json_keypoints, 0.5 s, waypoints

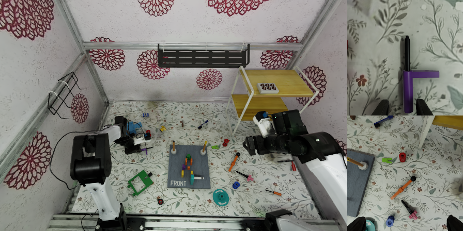R 267 -245 264, 52 11 -84, 21 -98 0, 92. L 366 285 27, 17 -35 -92, -96 -28 -7, 29. Camera -74 76 833, 65 2 -76, 2 -100 -1
{"right": {"points": [204.0, -258.4, 365.4, 254.7, -189.9, 264.0, 278.8, -299.5, 264.1]}, "left": {"points": [345.8, 327.0, 137.4, 343.1, 277.9, 25.3, 389.8, 291.6, 28.8]}}

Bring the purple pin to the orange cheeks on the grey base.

{"right": {"points": [204.0, -258.4, 365.4, 254.7, -190.0, 264.0, 278.8, -299.6, 264.2]}, "left": {"points": [341.6, 323.6, 125.0, 335.9, 273.3, 13.5, 382.9, 287.7, 15.5]}}
